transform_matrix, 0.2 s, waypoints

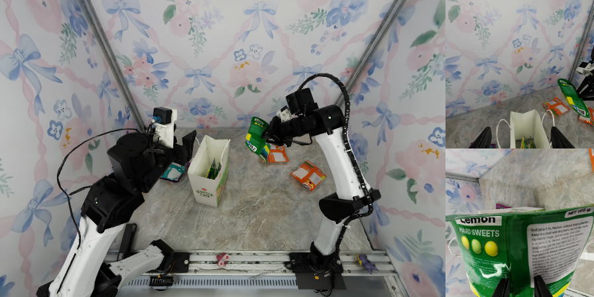R 358 -84 359, 36 55 -76, -19 -75 -63, 24. L 249 183 504, 92 -36 -14, -36 -93 0, 62. Camera -116 78 887, 62 -1 -78, 0 -100 1
right matrix: 0.916 -0.185 0.356 0.358 -0.365 -0.752 0.548 -0.084 0.167 -0.632 -0.757 0.359; gripper: 0.024
left matrix: 0.127 -0.363 0.923 0.249 -0.051 -0.932 -0.360 0.183 0.991 -0.001 -0.136 0.504; gripper: 0.062

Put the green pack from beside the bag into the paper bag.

right matrix: 0.866 -0.233 0.443 0.328 -0.501 -0.423 0.756 -0.074 0.011 -0.876 -0.482 0.469; gripper: 0.022
left matrix: 0.110 -0.361 0.926 0.249 -0.041 -0.933 -0.359 0.184 0.993 0.002 -0.117 0.510
